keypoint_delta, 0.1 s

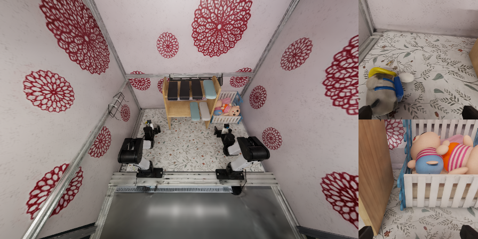R 356 757 511, 2 14 99, 100 -1 -2, 91. L -267 773 547, -11 33 94, 99 -2 12, 91. Camera 878, -2 78 63, 100 2 0

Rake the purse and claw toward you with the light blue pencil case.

R492503492467508482466507514 L528494485517503493515501509
